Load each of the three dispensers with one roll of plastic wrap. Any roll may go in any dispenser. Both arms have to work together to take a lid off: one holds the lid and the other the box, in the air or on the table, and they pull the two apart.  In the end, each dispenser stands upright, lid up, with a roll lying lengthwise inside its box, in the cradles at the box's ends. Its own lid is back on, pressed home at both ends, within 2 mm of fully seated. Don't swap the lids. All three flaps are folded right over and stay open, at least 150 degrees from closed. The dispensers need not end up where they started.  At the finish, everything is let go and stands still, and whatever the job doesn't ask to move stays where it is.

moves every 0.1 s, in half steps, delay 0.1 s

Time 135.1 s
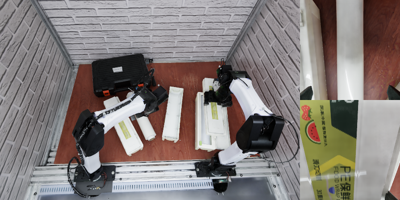C560 R590686350501600506600500490088 L493689343481592534590503543096

L500490502
L500494500
hold
hold
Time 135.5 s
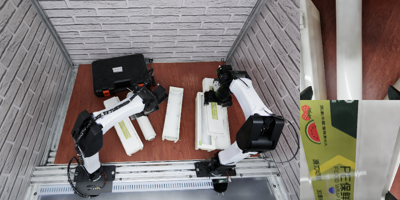C560 R590686350501600506600500490088 L493688343482592536590501543096

hold
L496522506
L491540512
L487568517498502502490
L483588517496504504490
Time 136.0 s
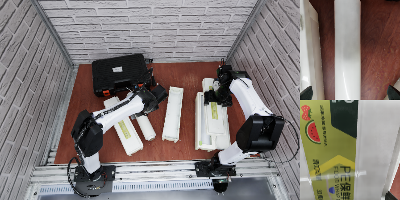C560 R590686350501600506600500490088 L492691345482591536590500544092

L487592517498504502494
L493578516
L499574512
L502570508496504502500
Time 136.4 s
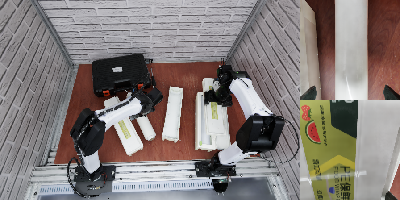C560 R590686350501600506600500490088 L490699348483591538590499543087

L500572502494504504500
L496572498492502506500
L494564496492502506500
L494560494492502506500
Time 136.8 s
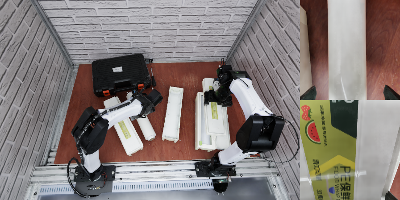C560 R590686350501600506600500490088 L491704349484591539591498542087

L492558492492502506500
L493560490490502506500
L493560488490502506500
L491556488490502506500
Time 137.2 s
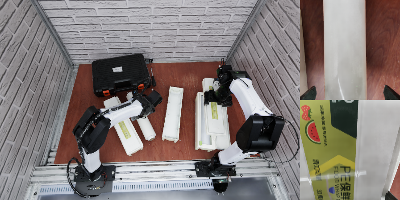C560 R590686350501600506600500490088 L491707350485590540591497542087

L491550486490502506500
L493546486490500506500
L493542486490500507500
L491542484490500507500
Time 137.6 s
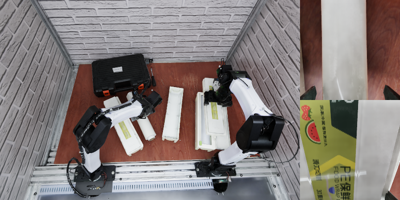C560 R590686350501600506600500490088 L491708350485590540591497542087

L491542484490500507500
L493534486490500506500
L496522490494500504500
L500508494
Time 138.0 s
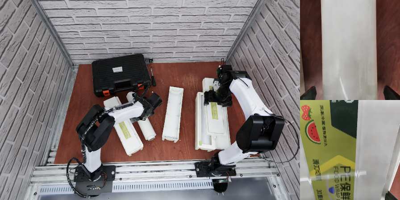C560 R590686350501600506600500490088 L489713349481591536591502542087

L500502496
hold
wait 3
L502498498500500498460
L500498500500500498460
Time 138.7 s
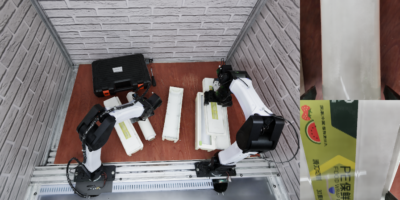C560 R590686350501600506600500490088 L489713348481592536591502542068

L500498500500500498460
L500498500500500500460
L500498498500500500460
L500498498500500500460
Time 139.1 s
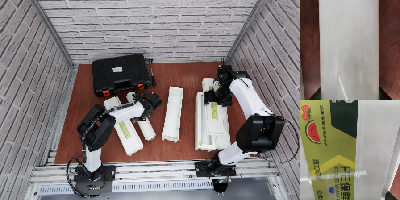C560 R590686350501600506600500490088 L490713348482592536591502542064

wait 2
L498476500
L498456500
L500410500
L500364500
L506348508506500496490
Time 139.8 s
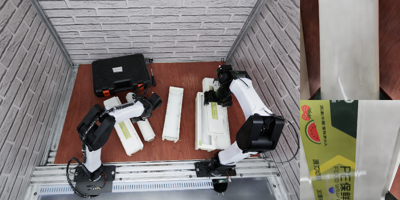C560 R590686350501600506600500490088 L489710346479593529591507541064

L507346518514500493490
L501380518516500495490
L497414512514500497490
L495438512512500499490
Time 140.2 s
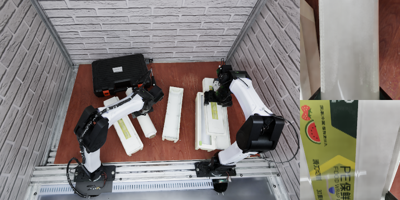C560 R590686350501600506600500490088 L490698346480594529591506541064

L499444516514500497490
L505442522516500495490
L507442524518500493490
L507444524518500493490
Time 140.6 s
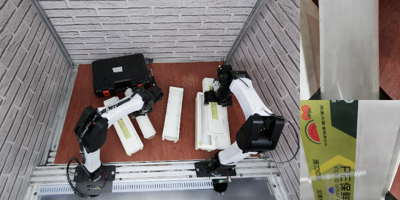C560 R590686350501600506600500490088 L489696346480594529591507541064

L503454520516500495490
L501472514512500499490
L498490510508500502490
L496504506
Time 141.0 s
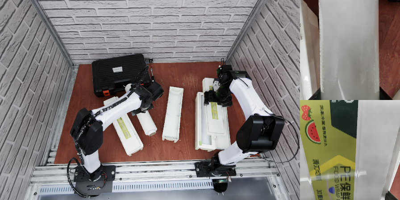C560 R590686350501600506600500490088 L490690348483592535591501542064

L498506504
L500506502
L500508500
L500508500
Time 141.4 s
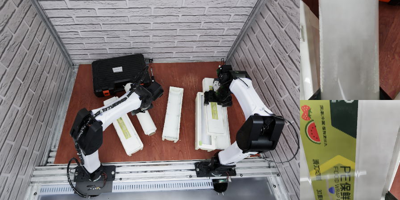C560 R590686350501600506600500490088 L490690348482592536591501542064

L500508500
L500508498
L498508498
L498508498
L498506498
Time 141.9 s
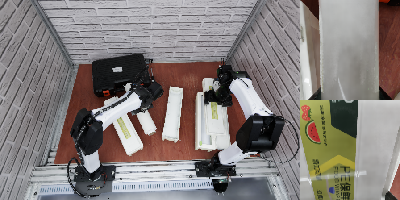C560 R590686350501600506600500490088 L490690348482592536591501542064

L498504498
L498504498
L500504498
hold
hold
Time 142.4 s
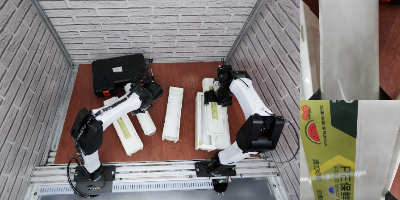C560 R590686350501600506600500490088 L489690348482592536591502542064

hold
L518502503498506500490
L538502504498512500490
L568500507500522500490
L594498511500532498490
L600494511500534498490
L600492511500536496490
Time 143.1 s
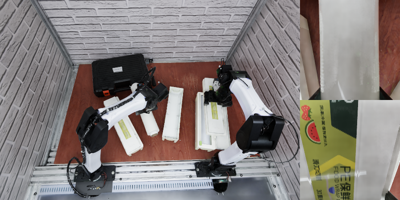C560 R590686350501600506600500490088 L500691349485592537595503530064

L600492511498536496490
L594494509498536496490
L600496507496536496490
L602498503494538496490
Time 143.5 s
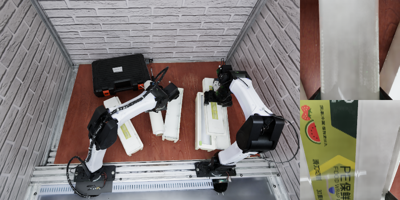C560 R590686350501600506600500490088 L512691351491591540599504514064

L602496501494538496490
L594498499494536494490
L582500494494532496490
L570500493494526496490
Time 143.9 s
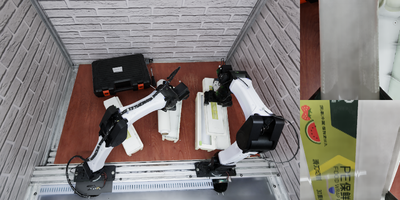C560 R590686350501600506600500490088 L525691353497591541600505497064

L562500495494522494490
L554498495494520494490
L546496492494516494490
L542498494494514492490
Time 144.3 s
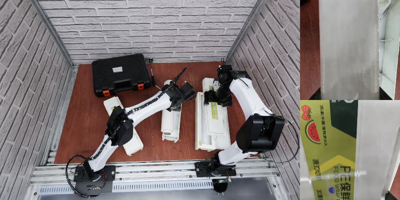C560 R590686350501600506600500490088 L531692353499591541599506489064

L540500492494512492490
L540502492494510492490
L544504492494510492490
L546502492494510490490
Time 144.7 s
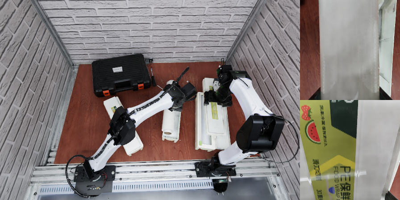C560 R590686350501600506600500490088 L534692354499591540599507486064

L538500492494508490490
L531498489494506490490
L526496491496504490490
L526494493496504490490
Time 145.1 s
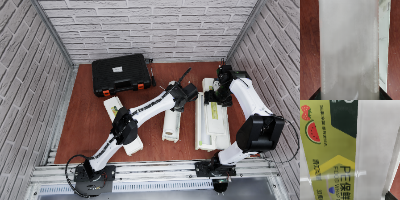C560 R590686350501600506600500490088 L535693354500592540599507484064

L526494493496504490490
L526494493496504490490
L524496493496504490490
L518498495496504492490
